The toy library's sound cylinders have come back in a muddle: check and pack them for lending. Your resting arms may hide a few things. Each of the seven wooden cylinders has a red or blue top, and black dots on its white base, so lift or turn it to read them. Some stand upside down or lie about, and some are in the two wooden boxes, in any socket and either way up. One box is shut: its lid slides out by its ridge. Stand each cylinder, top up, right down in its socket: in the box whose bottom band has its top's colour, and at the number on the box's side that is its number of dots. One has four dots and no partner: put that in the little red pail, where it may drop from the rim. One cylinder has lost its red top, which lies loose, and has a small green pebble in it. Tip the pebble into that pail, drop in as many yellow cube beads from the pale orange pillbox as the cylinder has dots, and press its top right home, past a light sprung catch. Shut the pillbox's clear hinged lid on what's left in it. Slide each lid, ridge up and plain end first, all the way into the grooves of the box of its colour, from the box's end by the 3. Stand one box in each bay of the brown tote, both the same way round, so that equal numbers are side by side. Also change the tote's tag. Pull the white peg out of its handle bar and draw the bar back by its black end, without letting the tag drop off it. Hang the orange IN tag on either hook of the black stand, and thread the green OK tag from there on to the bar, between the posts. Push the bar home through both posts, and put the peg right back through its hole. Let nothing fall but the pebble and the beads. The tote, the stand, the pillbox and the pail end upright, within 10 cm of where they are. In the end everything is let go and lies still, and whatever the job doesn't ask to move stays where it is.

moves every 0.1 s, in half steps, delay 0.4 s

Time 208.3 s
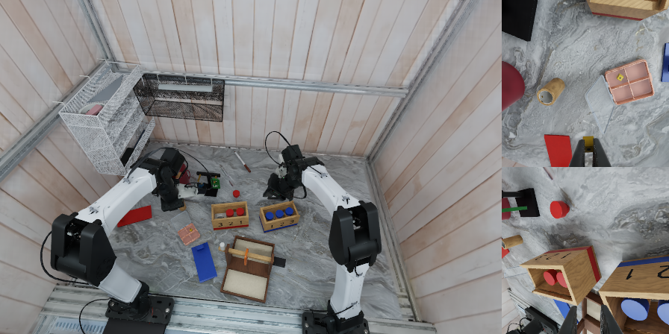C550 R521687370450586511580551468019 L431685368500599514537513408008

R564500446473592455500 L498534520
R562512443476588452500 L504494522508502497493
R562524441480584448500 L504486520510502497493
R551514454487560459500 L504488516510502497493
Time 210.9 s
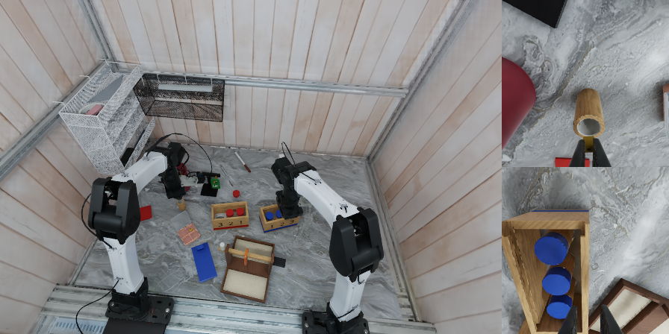C550 R535690351499600503524503403019 L427702380497600500543501410008

R493548509 L499520494
R495538509 L499516494498500502516
R495526511 L499514494496500502516
R495516509 L499514492496500502512
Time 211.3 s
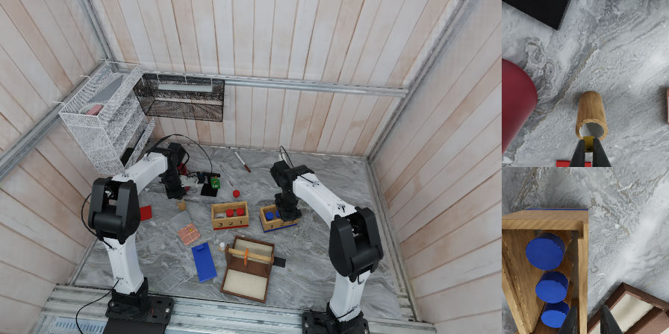C550 R535695351499600503525503403019 L427704380498600501543502410008

R497512506 L499512492
R496512504 L499512492
R498512502 L499510494
R498510502 L500508496
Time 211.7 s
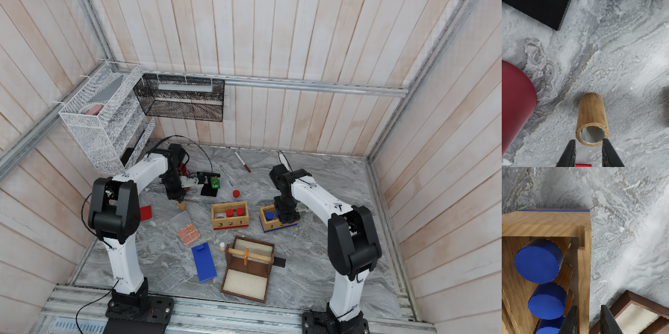C550 R534698351499600504525504403019 L427704380498600502543503410023

R498506502 L498506498
L498504498
L496504500
L498490500
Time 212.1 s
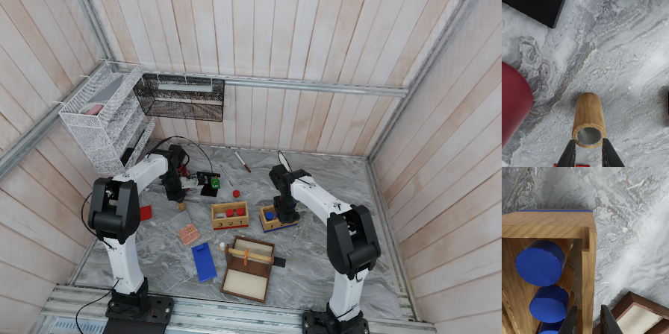C550 R534699352499600503524503403019 L426705379498600501543502410023

L498474500
L500476500
L500476502
L496476480500460500489
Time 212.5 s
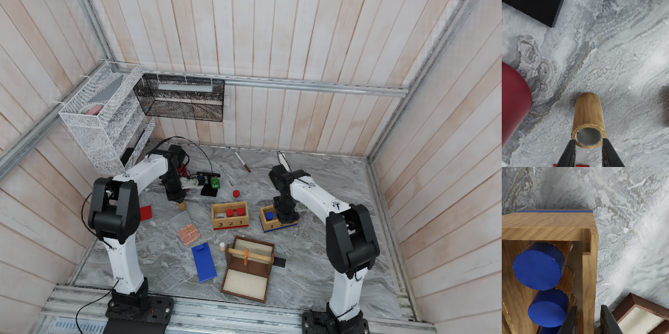C550 R534699352499600503524503403019 L426705379497600501543502410023

L491470461500418498489
L489464441500402498483
L488460433502404498489
L491462435502406498500
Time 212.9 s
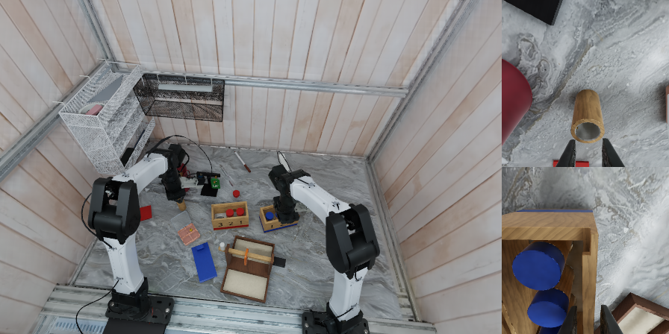C550 R534700352499600503524503403019 L426704379497600499546501411018

L491466435502406498500
L495476456500430498500
L497484476500456500500
L499490492500476500500
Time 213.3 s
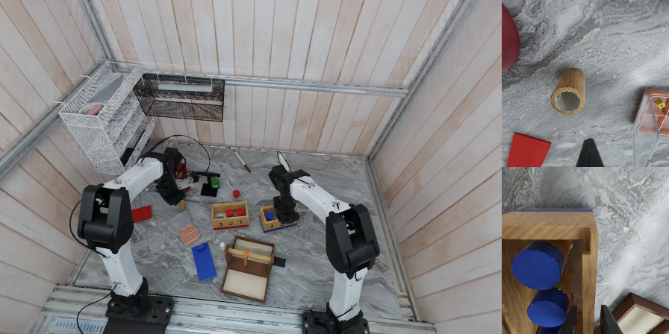C550 R534700352499600503524503403019 L425700367497600499580501440000

L499494494500488500500
L499494494500492500500
L499494494
L499494494
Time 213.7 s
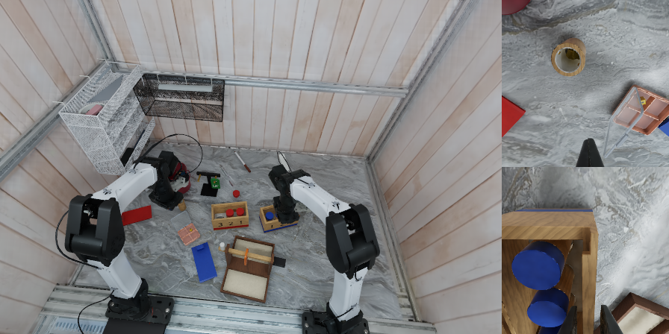C550 R534700352499600503524503403019 L424698361498600498593501464000

L500494496
L500494498
hold
hold
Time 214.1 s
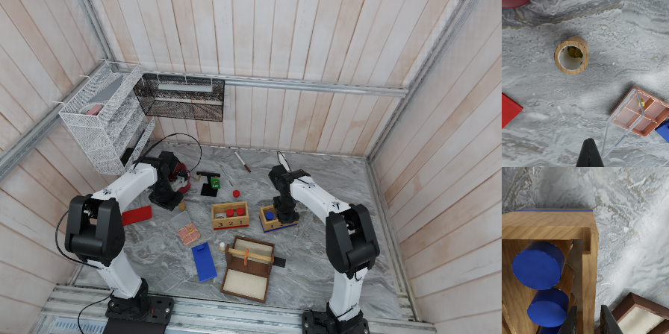C550 R534699352499600503524503403019 L424698361498600498595501468000

hold
hold
R500500500500500500481 L502518504
R500500500500500500481 L503536506502498500500
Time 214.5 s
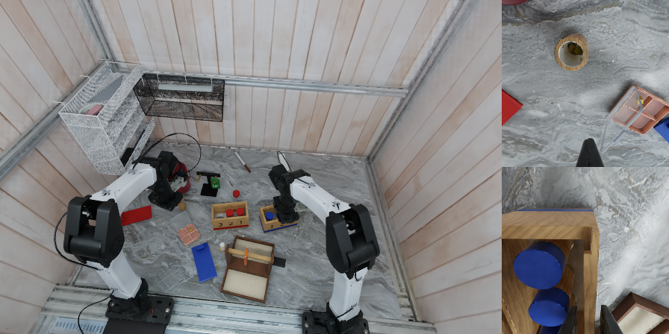C550 R534699352498600503524503403019 L424697360498600498595501468000

R500500500498500500494 L509544495502496500500
R500500500500500500494 L517542486502494500500
R500488498500500500494 L530526478502494500500
R502478496498500500494 L535508474506496497500
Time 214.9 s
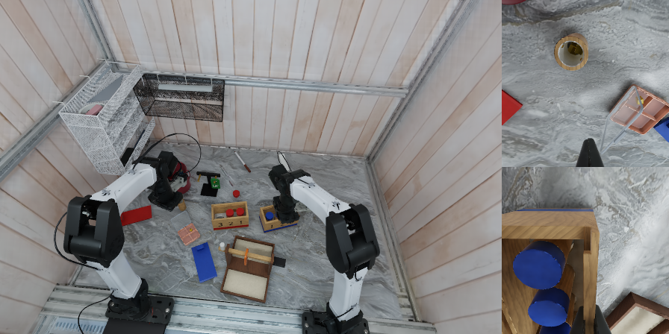C550 R534699352498600503524503403007 L424698360498600498595501468000

R502456498 L539496471508496497500
R498436502502502500494 L541492469508496497500
R498444502 L543502469506496497500
R500462500 L543514469506496497500
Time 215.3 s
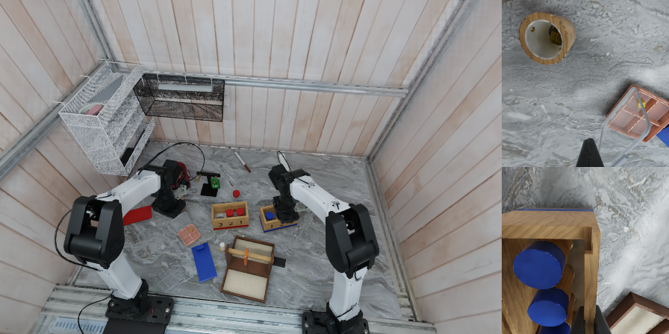C550 R534699351499600502524502403007 L428704354498600496595501469000

R503478494 L539528469504496498500
R503480494 L537536474506496497500
R502480500 L530540478504496498500
R500480502 L520538484502496498500
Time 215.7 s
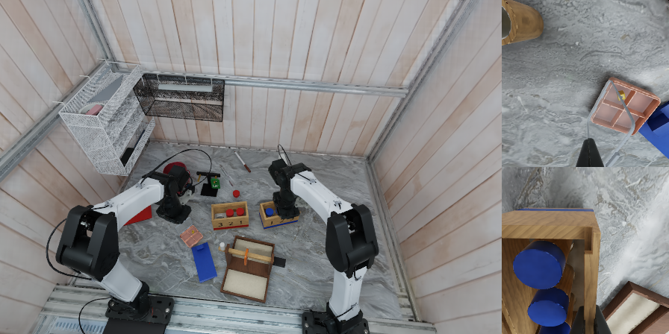C550 R533694352499600502524502403007 L434703348498600498595501468000

R500480502506500501494 L515534490
R500482502506500501494 L512526497502498500500
R498482504506500501494 L510524501
R498484504 L511524505
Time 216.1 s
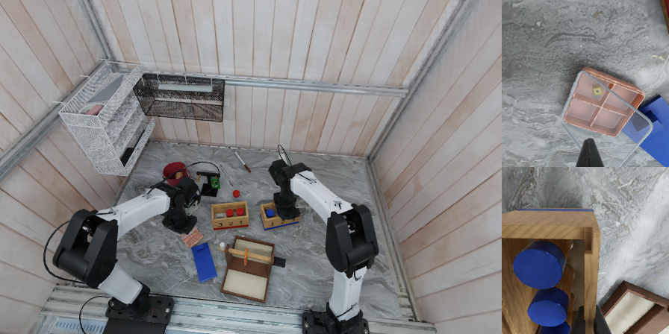C550 R534694351499600500523500403007 L438709341498600497595501468000

R500490502 L506528503
L506526501
L504528502
L504532502
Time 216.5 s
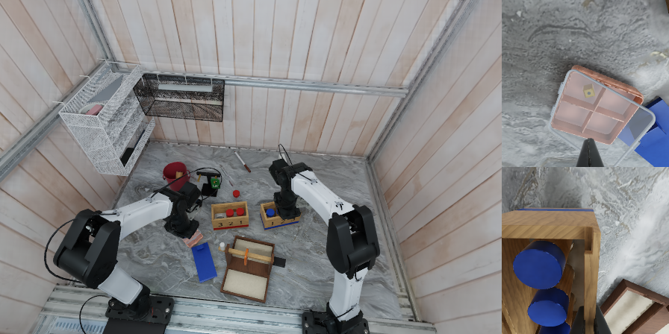C550 R534692352499600502523502403007 L439711341499600498595501469000

L504536500
L504532500
L504526500
L504518502
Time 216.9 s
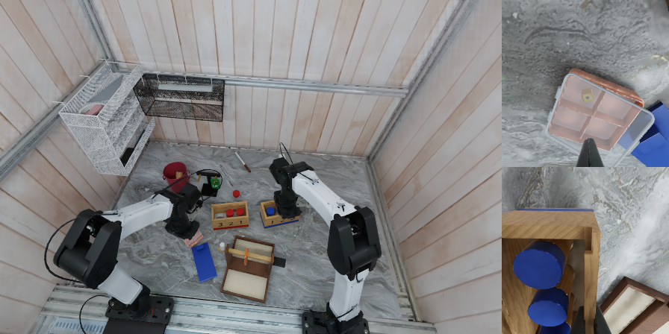C550 R534691352498600503523503403007 L440713341499600499595501469000

L504516502
L504516500
L502516500
L502514498
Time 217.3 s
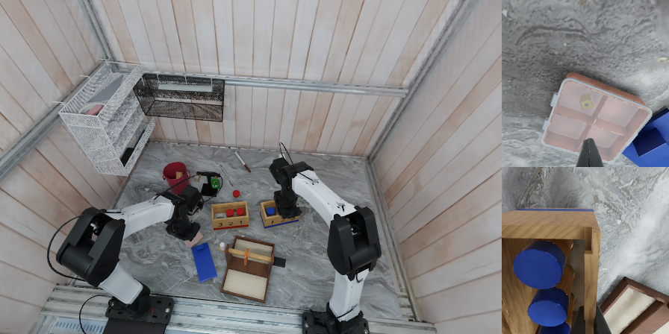C550 R534691352499600503523503403007 L440715341499600499595501469000

L502512498
L502512498
R495466489496470500494 L500512496
R489430477490442501494 L500512498
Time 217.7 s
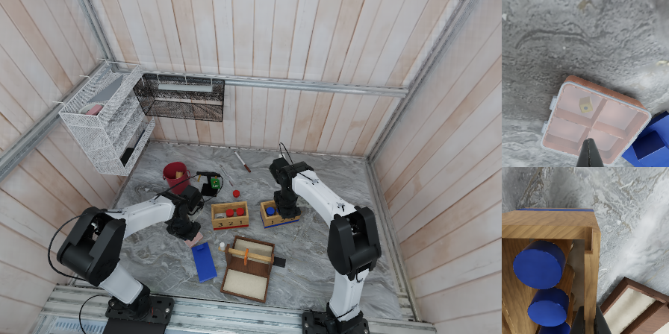C550 R534691352499600503523503403007 L440715341499600499595501469000

R482410480492424503494 L500512498
R474408485497418506494 L500512498
R474434481495418507494 L502512498
R475450477491420505494 L502512498
R473460479491420505494 L500512498
R470468483491418507494 L500512498
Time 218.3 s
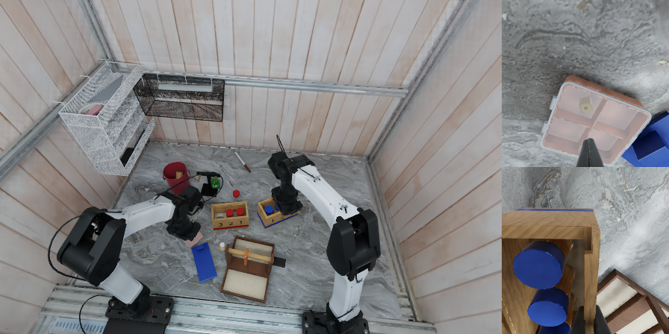C550 R532679352497600504549505413007 L440715341499600499595501469000

R468482486491416507494 L500512498
R466494486489416507494 L502512498
R464500488491414507494 L500512498
R461500492493414509494 L500512498
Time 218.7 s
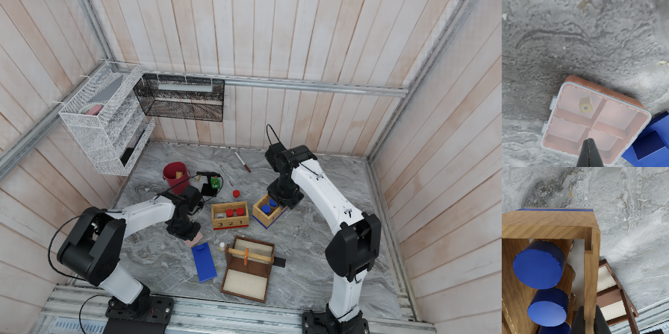C550 R530670351495600504578506437007 L440715341499600499595501469000

R459502493495412511494 L500512498
R459504493495412513494 L500512498
R459512491495410513494 L502512498
R458516489493410513494 L502512498
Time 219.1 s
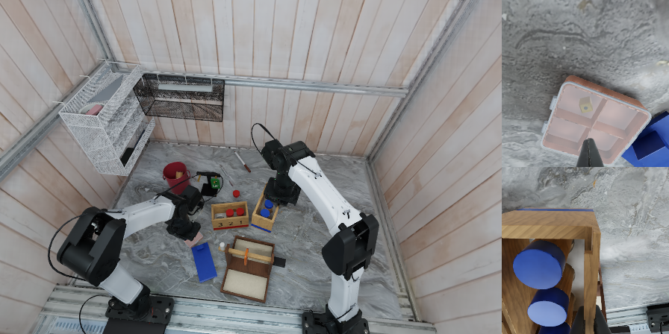C550 R527667351494600501596506472007 L440715341499600499595501469000

R458522487493408513494 L500512498
R458526487491408513494 L500512498
R454532487492404515494 L502470500496498502514
R452540489494404517494 L502430502496498502512
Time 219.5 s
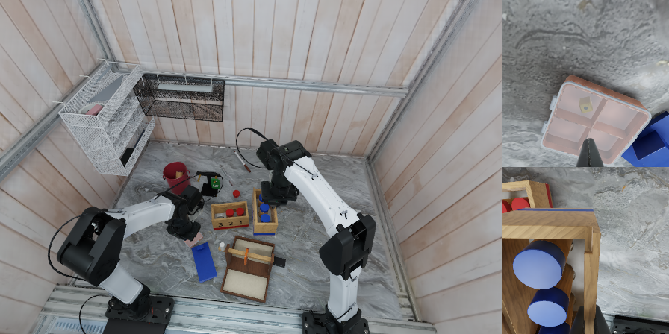C550 R523666351493600499599507514007 L440715341499600499595501469000

R449550492496402519494 L524400535504498500521
R447556494498402518494 L544386567512496497512
R443564498500404520494 L560394588515496494507
R442568503503408524494 L565412591512494497500
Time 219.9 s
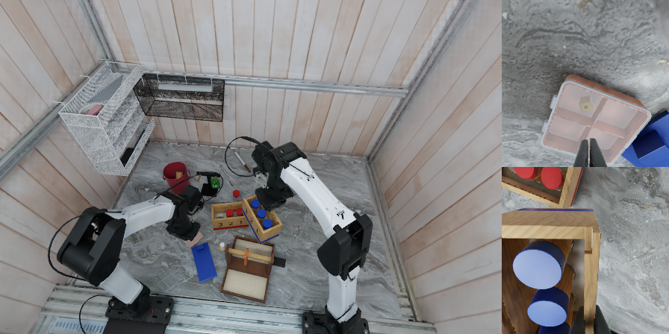C550 R518668351492600496583509555007 L440713340498600498595501469013

R450590490494420521494 L567434591508490499513
R461606476488430515494 L571438593508488499513
R469580479487450514494 L578446598510486499519
R470548487489470513494 L582452601512484497512
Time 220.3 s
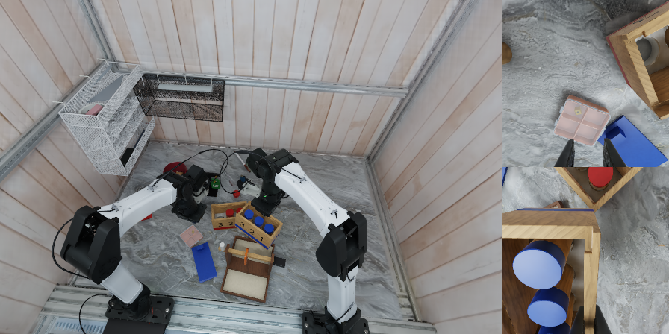C550 R512676351491599494551510586007 L451696356504600508595499470025

R472522497492484515494 L588472605513480494506
R475516495491492513494 L593488608515478494500
R481516488489494509494 L592530598511476495500
R482516486487496510494 L589562591509476495500
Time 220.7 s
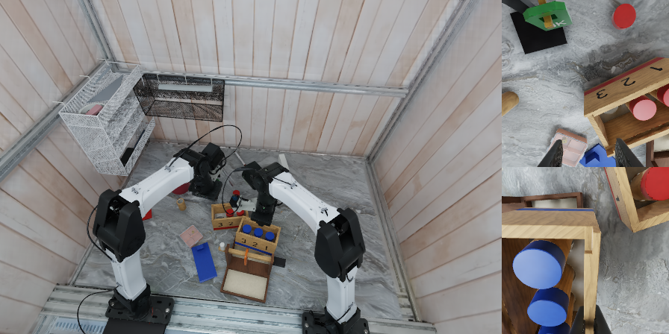C550 R509687349492599490526512596007 L466687373507599515597497475049

R484516486487496508494 L546608537496478504500
R488514487489498505494 L512632497487482514500
R493508491492500503494 L492592485489488513500
R497502494 L496546500499492506500
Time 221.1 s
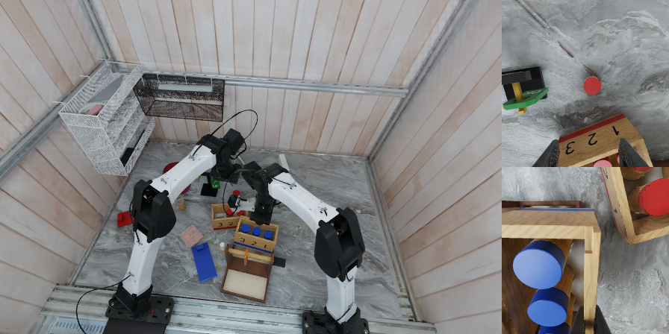C550 R508687350490599491522512597007 L483689389510597521598494484049

L502512518506496501500
L500502516506498501500
L497504512
L497504512
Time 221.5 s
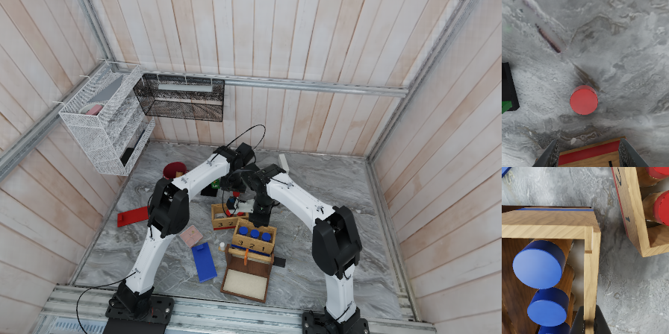C550 R506689348487598486521517596007 L484705386503599513599498490049

L497504510
L499504508
L501502506
L500500504
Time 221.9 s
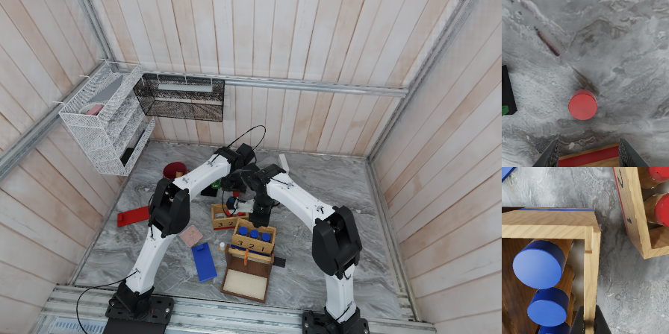C550 R506689348487598486521517596007 L484705387503599515600498491049

L502496504
L502494502
L502496502
hold
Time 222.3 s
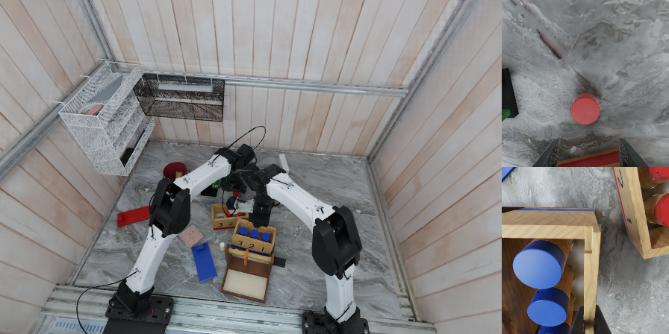C550 R506689348487598486521517596007 L484706388502599516600500491049

hold
hold
R496510486498498500494 L500512504
R493520471498494498494 L499524512
